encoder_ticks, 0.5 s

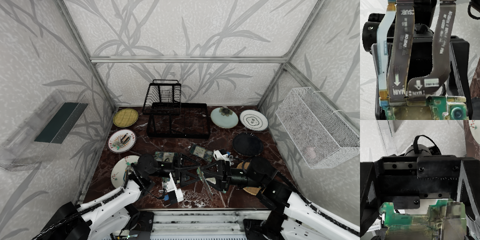R joints 47 54 31 15 -39 96, 140 1 266, 7 99 -11, -20 -9 -97, 60. L joints -34 62 20 53 59 70, 146 29 264, -6 -99 9, -19 -8 -98, 94. Camera -42 80 795, 64 4 -77, 6 -100 0
2582,2668,2400,2223,1608,3138,60,1662,2751,2272,2649,2719,2849,94

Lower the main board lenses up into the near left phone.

2580,2665,2397,2227,1588,3145,53,1718,2737,2252,2655,2756,2829,95
